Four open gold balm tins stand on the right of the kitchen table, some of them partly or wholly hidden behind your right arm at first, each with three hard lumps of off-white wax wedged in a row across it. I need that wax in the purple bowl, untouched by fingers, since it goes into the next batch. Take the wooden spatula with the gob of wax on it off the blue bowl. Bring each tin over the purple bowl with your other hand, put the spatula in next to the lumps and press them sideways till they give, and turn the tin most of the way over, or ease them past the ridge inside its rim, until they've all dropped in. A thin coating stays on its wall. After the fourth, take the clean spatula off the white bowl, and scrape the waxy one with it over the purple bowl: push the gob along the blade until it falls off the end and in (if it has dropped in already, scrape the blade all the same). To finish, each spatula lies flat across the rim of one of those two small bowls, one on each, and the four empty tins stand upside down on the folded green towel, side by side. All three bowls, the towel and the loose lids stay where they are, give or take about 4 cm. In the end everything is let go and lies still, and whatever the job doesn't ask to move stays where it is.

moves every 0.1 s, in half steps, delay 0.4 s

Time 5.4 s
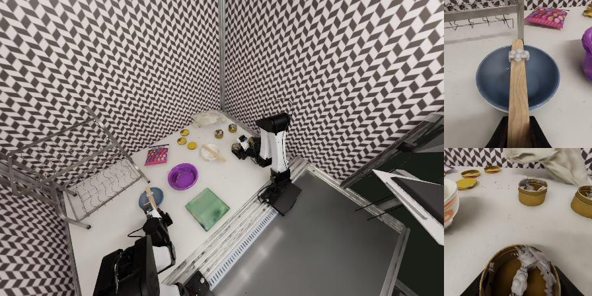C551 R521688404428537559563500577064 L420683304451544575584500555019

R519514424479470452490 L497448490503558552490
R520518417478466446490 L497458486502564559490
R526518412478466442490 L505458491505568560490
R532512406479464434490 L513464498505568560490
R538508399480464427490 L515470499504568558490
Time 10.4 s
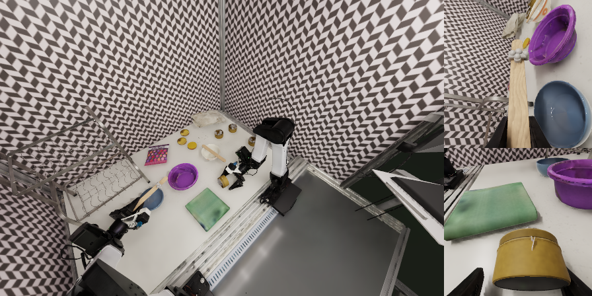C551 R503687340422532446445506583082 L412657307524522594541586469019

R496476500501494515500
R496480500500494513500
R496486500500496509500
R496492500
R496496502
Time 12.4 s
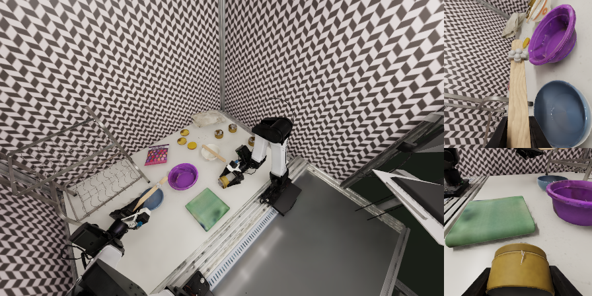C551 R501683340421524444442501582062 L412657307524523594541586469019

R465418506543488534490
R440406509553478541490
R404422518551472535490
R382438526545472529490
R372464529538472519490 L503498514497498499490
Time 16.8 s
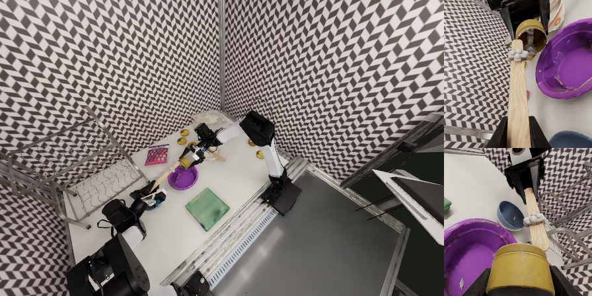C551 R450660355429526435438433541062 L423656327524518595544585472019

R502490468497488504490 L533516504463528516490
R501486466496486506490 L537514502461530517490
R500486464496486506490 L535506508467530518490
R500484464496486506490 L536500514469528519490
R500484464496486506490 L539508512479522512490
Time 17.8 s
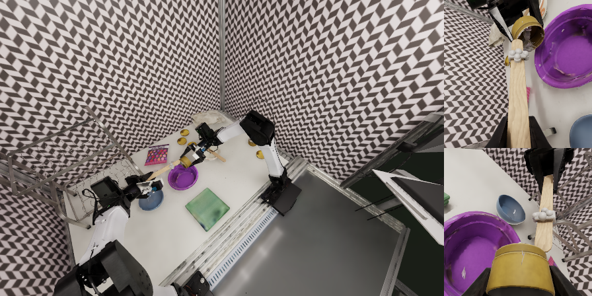C551 R451661358427528437438435543062 L420649333529542586524584451019

R499484465497486508490 L540528505495512494490
R499482465497486508490 L540528505495512494490
R499482465497486508490 L540528505495512494490
R499482465497486508490 L541528507495512494490
R499482465497486508490 L541528507495512494490
R499482465497486508490 L541528507495512494490
R499482465497486508490 L540528505495512494490
R499482465497486508490 L540530505495512494490
R499482465497486508490 L540528505495512494490
R499482465497486508490 L500500500500500500490
R499482465498486510490
R499482465497486508490
R500484469497488508490 L504500503
R501484475497488508490 L507500505
R502484477496490506490 L508500507
R502486477498490505490 L508500507
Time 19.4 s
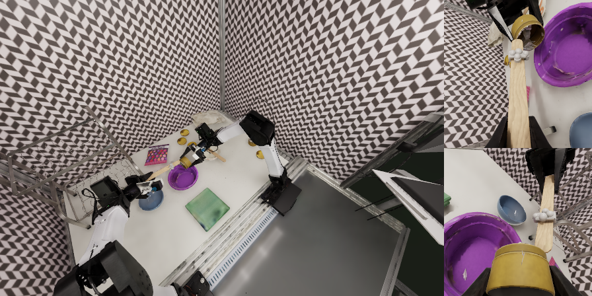C551 R451661357428528437437435543062 L420649332528543586524584451019

R502486477496490506490 L511500508
R502486477496490506490 L505492497520502495490
R502486477496490506490 L501484488537502489490
R504486476496490506490 L505504473542498482490
R506488484497492504490 L508516467539496479490
R506492495497494504490 L514516484531494485490
R506494504 L517514498522492490490
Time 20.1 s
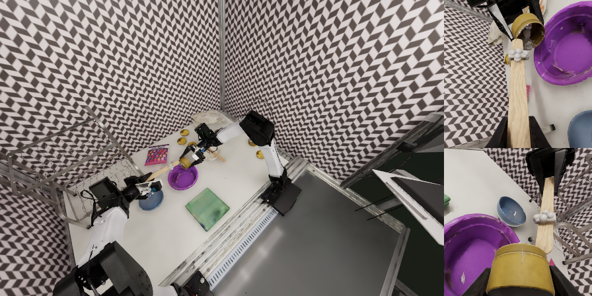C551 R450661356428528436437434542062 L419650331528540587525584453019

R503498512 L524518513517492489490
R502500513 L532524520514492489490
R501502511 L535530521507494488490
R500502504 L537536517503498488490
R496500497 L530524516497502490490
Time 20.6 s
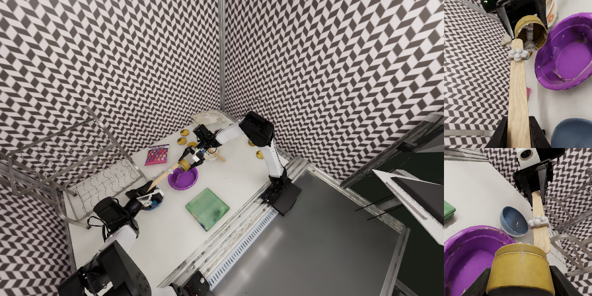C551 R451659352432524431437434540062 L421655325527522594537587469019

R497500493 L524514517496504491490
R496500491 L519506517495504494490
R496500491 L517502521495504494490
R496500491 L520500528494504496490
R495500489 L527498533495506498490
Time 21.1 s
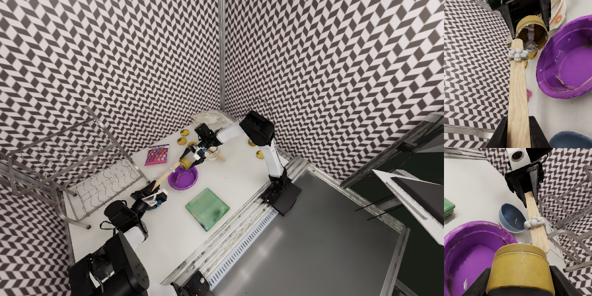C551 R451659354430524433437434541062 L423657327523517596543587475019

R494500487 L535510530491508500490
R493500481 L539522525487510500490
R493498477 L542524517476518505490
R493496472 L543524510468526511490
R494494470501492502490 L544514508463530516490
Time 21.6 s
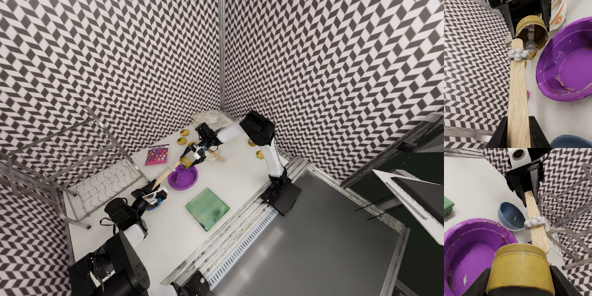C551 R452660356429524434438434542062 L423657329523518595544585473019

R493492468499492503490 L546514504461532517490
R492490466500490504490 L545506511467532518490
R492490466500490504490 L544498517469532519490
R492490466500490504490 L547508515479526512490
R492490466500490504490 L551518513489520505490
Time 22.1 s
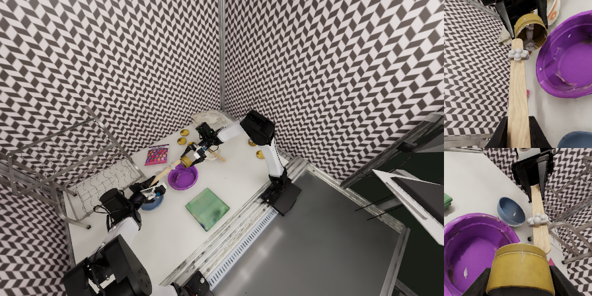C551 R452661358428526436438435543062 L422654332526530592536585462019

R492490466500490504490 L552530510494516496490
R492490466500490504490 L551530509496516495490
R492490466500490504490 L551530509495516494490
R493490468500490504490 L551530509495516494490
R493488468501490506490 L551530509495516494490
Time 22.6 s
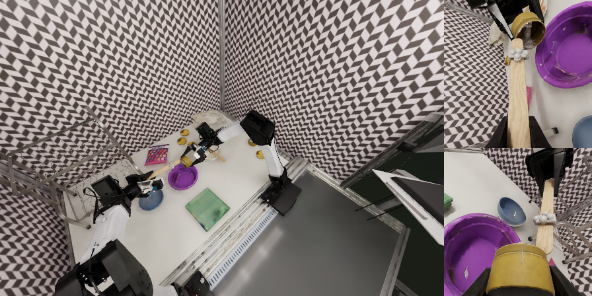C551 R452661358428526436437435543062 L420649334528542586523584451019

R492488466501490506490 L551530509495516494490
R491488467501490506490 L551530509495516494490
R491488469501490506490 L551530509495516494490
R491488467501490506490 L551530509495516494490
R491488467501490506490 L551530509495516494490
R491488469501490506490 L551530509495516494490
R491488469501490506490 L551530509495516494490
R491488467501490506490 L551530509495516494490
R491488467501490506490 L500500500500500500490
R491488469501490506490
R491488469501490506490
R492488470501492506490 L506500504
R492488475501492506490 L508498507
R494488474501492506490 L508498507
R494490474500492504490 L508500507
R494490474500492504490 L508500507
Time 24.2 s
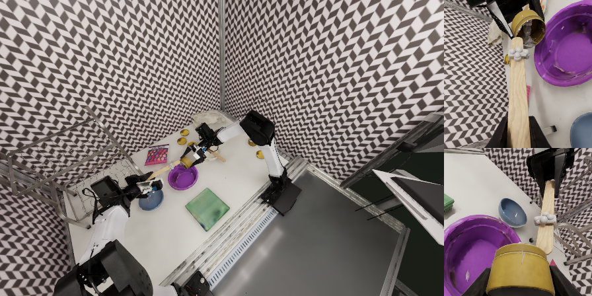C551 R452661357429527435437436543062 L420649333528543586523584451019

R494490474500492504490 L503494501513502498490
R494490474500492504490 L496488497522500496490
R495490476500492504490 L491496478531498490490
R495490480500494504490 L488498466536494487490
R498490487 L491502460533492486490
R499494503 L495500462528494489490
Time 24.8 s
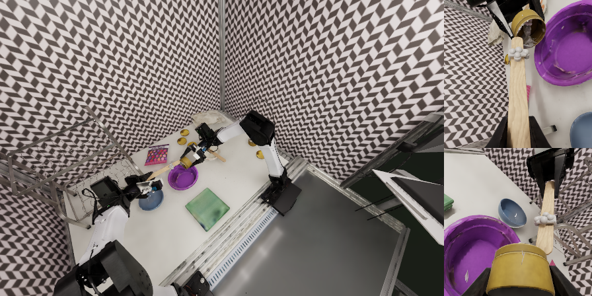C551 R451661356429526435437435542062 L419649332528542587524584452019

R502498517 L499498470524496490490
R499502530504510498490 L502496477519498493490
R498506532505512497490 L505506478512500492490
R496506529505512497490 L506512479505500491490
R497506526505510497490 L507522479500500491490
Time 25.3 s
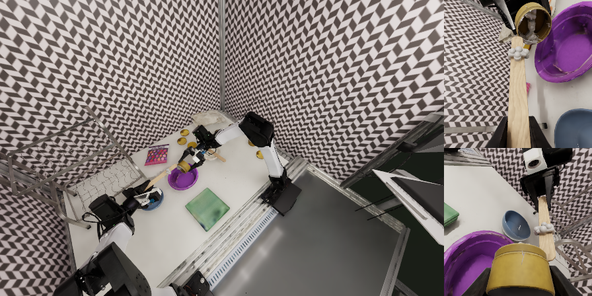C551 R451659349434523429435434538062 L418654325525527593534587466019

R496506520505510497490 L508528480497500490490
R496504511504506498490 L507530479495500489490
R497502504 L506530479495500489490
L507534479495500489490
L509530482495500489490
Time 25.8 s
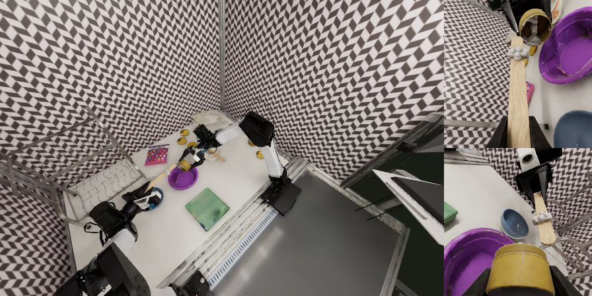C551 R451659351432523430436434539062 L418653323524520595537589472019

L508528485496500491490
L505522488497502493490
L505522488497502493490
L505522488497502493490
L505522488497502493490
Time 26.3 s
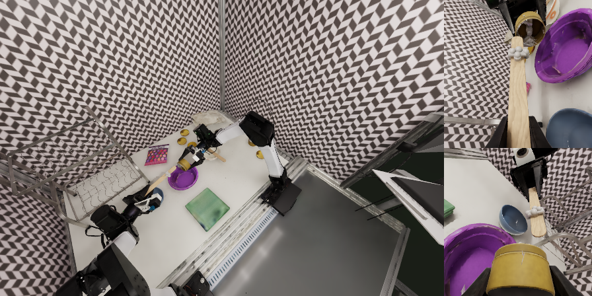C551 R450659352431525432437433540062 L418655321524520595539588472019

L505522491497500493490
L505518496496500495490
L504512498
L502504499
hold
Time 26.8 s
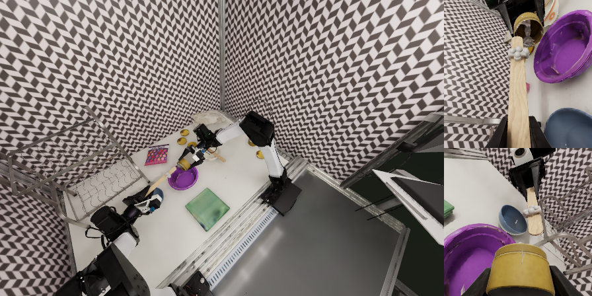C551 R450659352431525432437433540062 L419656320524520595540587471019

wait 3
L501504511499496498490
L500506522500490500490
L506508530500488500490
L512506534500488500490
L513500531501490502490
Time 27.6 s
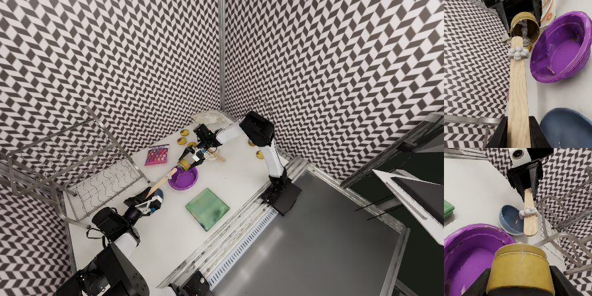C551 R450659352431525432437433540062 L419658319525521595542586470019

L507496528501490502490
L499494521501490502490
L499496516503492501490
L502496513503496501490
L509496514
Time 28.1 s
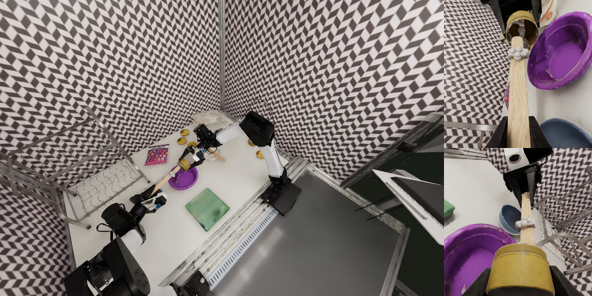C551 R451659352431525432437433540062 L422660323522522595543585470019

L511496514
L511494514501498502490
L505494511
L499494507
L496492506
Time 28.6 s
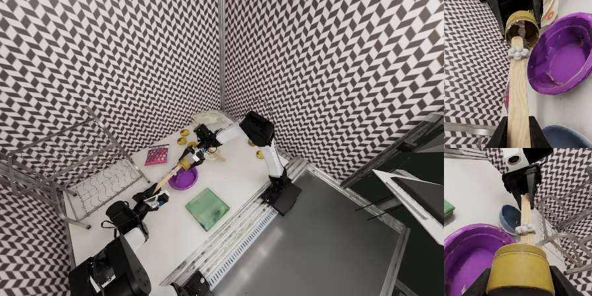C551 R451659352431525432437433540062 L424661325521523595544584470019

L496492506
L496492506
L498492505
L497492504
L497492504
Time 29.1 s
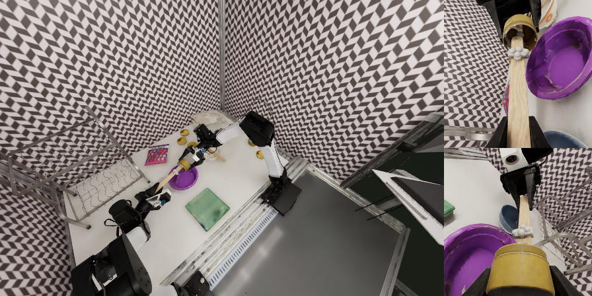C551 R451659352431525432437433540062 L426661326522523595544584469019

L497492504
L497492504
L497492504
L496492502
L498494501
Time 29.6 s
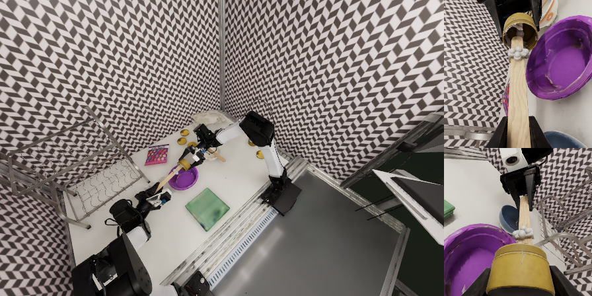C551 R451659352431525432437433540062 L426661327521524595545584469019

L500494500
L500496500
L500496500
L500496500
L500496500
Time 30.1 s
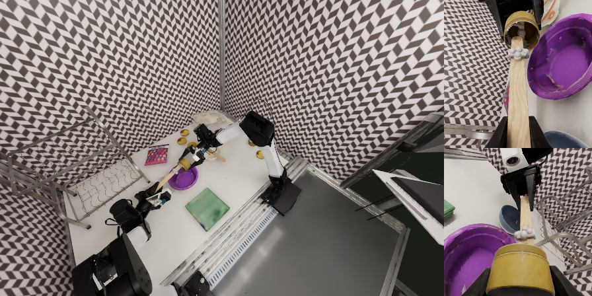C551 R451659352431525432437433540062 L425661327520523595544584470019

L500496500
L500496500
L500496500
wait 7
L499494503
L496488506497500499490
L495484509
L493488508
L499492512
L504490518499500503490
L511502517495502503490
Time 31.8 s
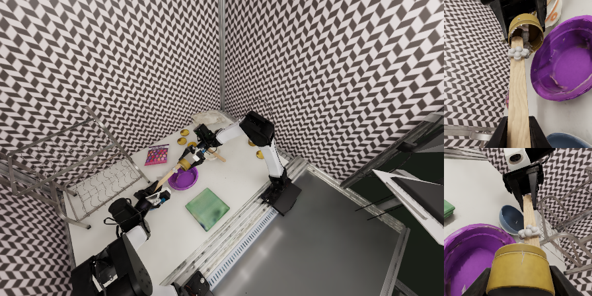C551 R451659353431525432437433540062 L425659328520523595544585471019

L515514513490504503490
L511516504479510508490
L509518496469516513490
L506510495464518517490
L507508492462520518490
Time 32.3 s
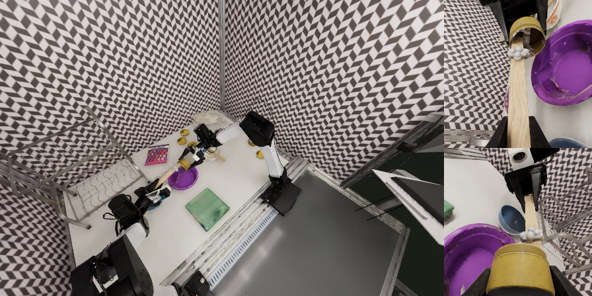C551 R451659353431524432437433540062 L426658330523525594544584468019

L504500500468520520490
L503492507470520521490
L507498505481514516490
L510510506492508506490
R500506500 L512522503496504500490
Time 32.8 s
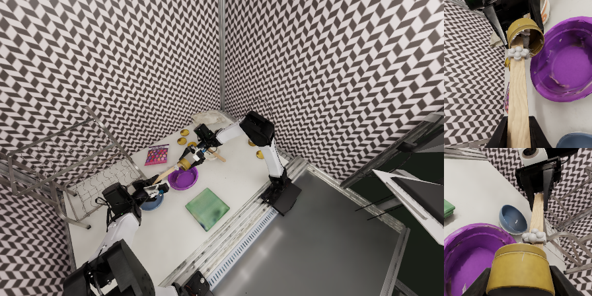C551 R451659353431525432437434540062 L425653332528538588531583454019

R500506500 L512524501
R500506500 L512524501
R500506500 L512524501
R500504500 L512524501
R498504501 L510522502
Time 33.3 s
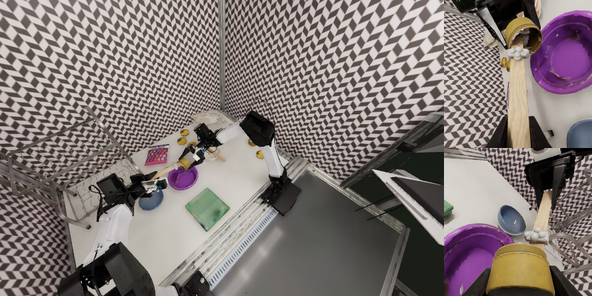C551 R451658353430524432438432540062 L424650333528546584521583448019

L507518501
L507516501
L506514499
R497498499 L505512497
L498508496
L493502495
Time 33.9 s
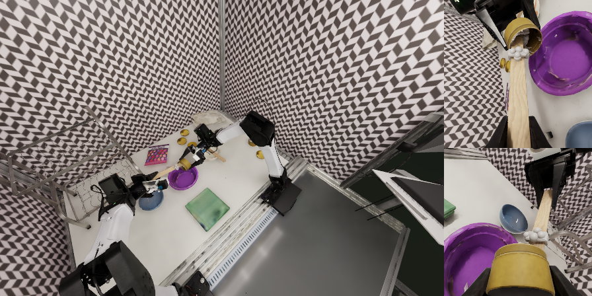C551 R451659353431525433436435541062 L425651334529546584521582447019

L493502495
L496502495
L498502496
L498502496
L498502496
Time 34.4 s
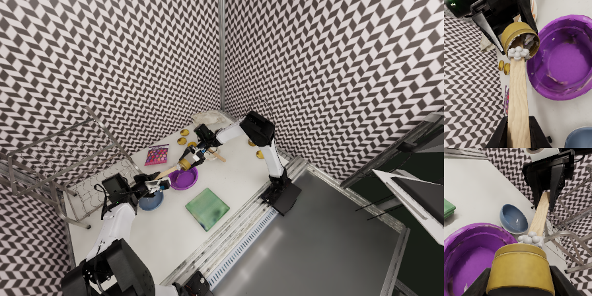C551 R451660353431525433436434541062 L427652334530547583521582447019

hold
hold
hold
hold
hold
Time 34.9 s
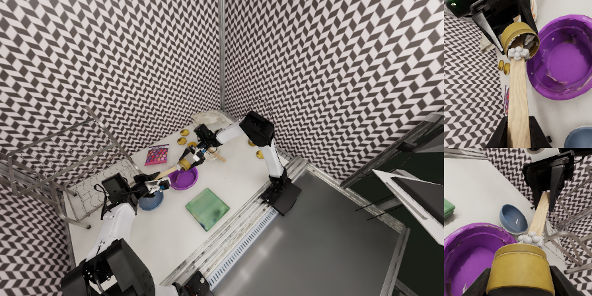C551 R451660353431525432437434540062 L426652334530547583521582446019

L489492486515496495490
L474482470531492490490
L470496448533488486490
L473496440532488484490
L473484440531494490490
L464468440530496497490
R504508500493512472490 L454462438530496501490
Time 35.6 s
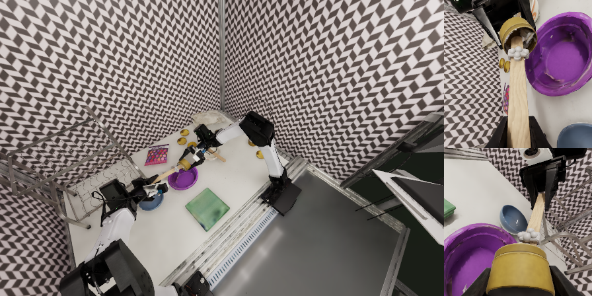C551 R451660353431525432437434540062 L424656330529542586527582450019

R510514502485524447490 L455466435526496503490
R512518501481536425490 L462474445520496504490
R514514497482544413490 L468478458516496506490
R514508493486548411490 L483478479513500509490
R515512495488552410490 L495478494511502508490
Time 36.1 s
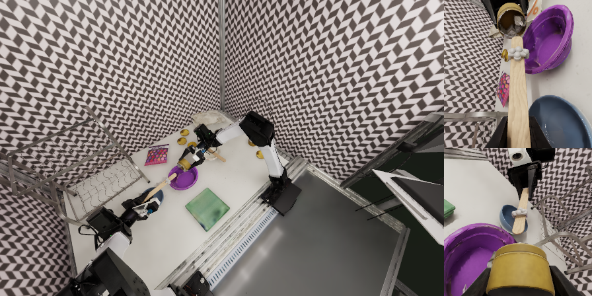C551 R451660353431525432437434540062 L417661316526533591541581459019

R521520498490556411490 L499478503509502509490
R525524501494560410490 L500478504509502509490
R528522502499562411490 L499480503509502509490
R527518505503564414490 L499480503509502509490
R529522506508566416490 L497482504506500508490
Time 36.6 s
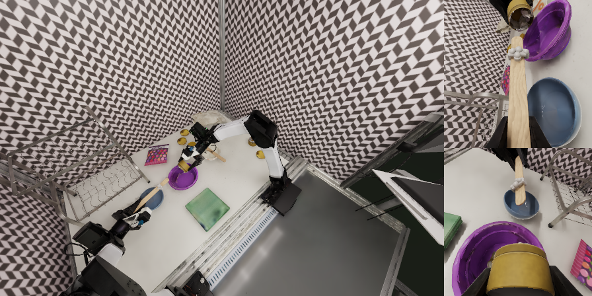C551 R450661352434548443426469560062 L411661307523527594545582465019

R533532508513568416490 L499484503504500505490
R537546508519572415490 L498488501
R542552509523572415490 L500494500
R537546508531572423490
R531538509537568431490
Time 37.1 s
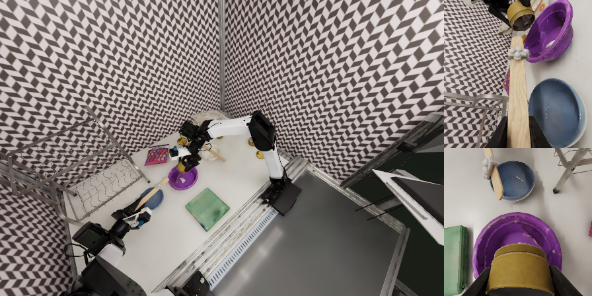C551 R449660350448577463445503584062 L411660308523525594542585467019

R523530507535554448490
R516526506530542461490
R530514507521526474490
R540502509514514484490
R554492510510508488490
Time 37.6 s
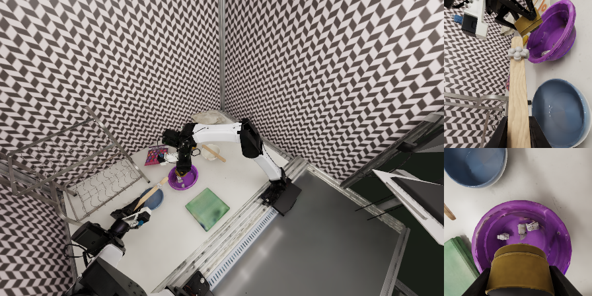C551 R446664347471595489481506598062 L411659308522524594542585468019

R562480508508504489490
R544468508510504497490
R527466509509504500490
R519478511509504500490
R519490511508504498490
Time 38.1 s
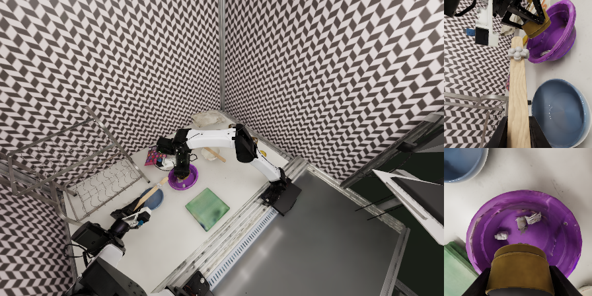C551 R449668345483598497492502600062 L411659308522524594542585468019

R519492511509502496490
R519490511509502496490
R512484510508502498490
R509486505
R508492503
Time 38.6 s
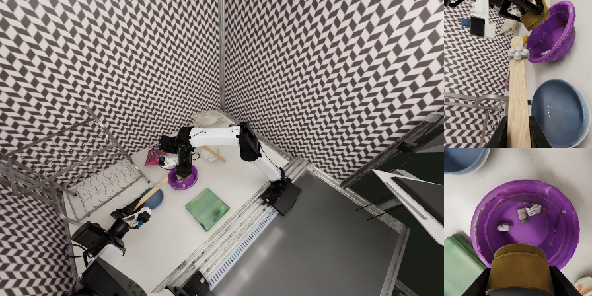C551 R452665345483598498492501600062 L411659308523524594542585468019

R506500499
R504504498
R501504497
R501504497
hold
